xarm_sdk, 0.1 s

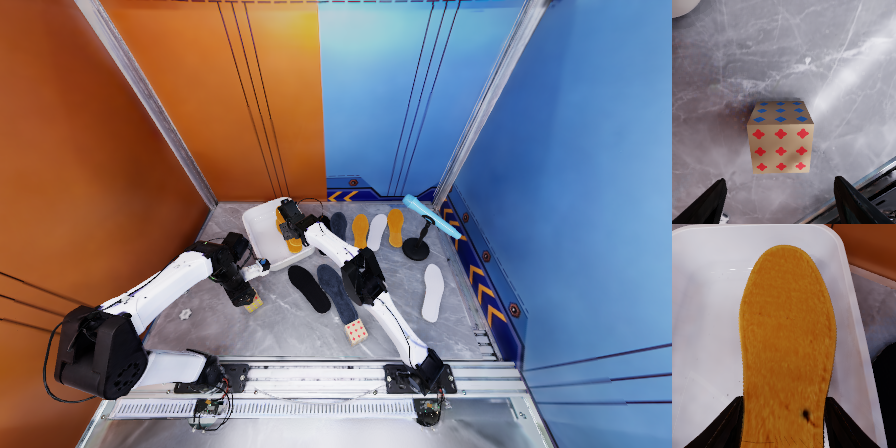R 508 125 102, 61 35 -71, 49 -87 -1, 55. L 227 250 97, -1 0 -100, -76 -65 0, 79. Camera -61 -64 788, 65 0 -76, 0 -100 -1
right.set_servo_cartesian([507.8, 124.8, 101.5, -179.6, -44.5, 29.0])
right.set_gripper_position(511)
left.set_servo_cartesian([227.2, 250.0, 96.8, 179.7, 0.1, -49.3])
left.set_gripper_position(735)

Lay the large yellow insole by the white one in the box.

right.set_servo_cartesian([517.6, 135.4, 69.3, -179.5, -45.6, 30.2])
right.set_gripper_position(412)
left.set_gripper_position(739)
